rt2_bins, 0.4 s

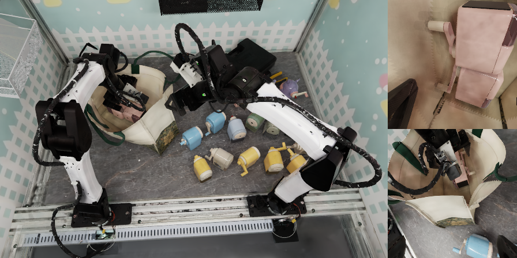R 276 16 293, 35 66 -67, 72 -65 -26, 94. L 412 227 112, 17 -13 -98, -86 46 -21, 94. Camera -158 1 873, 49 -3 -87, -6 -100 0

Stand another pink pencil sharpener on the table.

0 128 128 128 128 128 128 0 128 128 129 127 128 128 0
